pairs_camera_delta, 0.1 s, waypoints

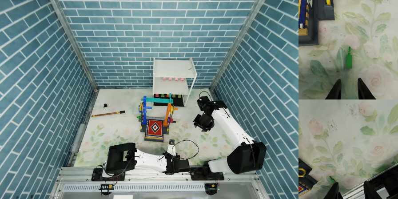R 325 187 796, 1 63 78, 77 49 -41, 40. L 147 352 804, 22 0 98, 97 5 -22, 27. Camera 892, 0 -63 -78

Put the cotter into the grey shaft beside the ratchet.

R: position x=-1 y=+1 z=+1 rotation rx=-0.1 ry=-0.4 rz=+0.1 grip=+1 | L: position x=-2 y=+1 z=-2 rotation rx=+4.2 ry=-2.6 rz=+4.5 grip=-1
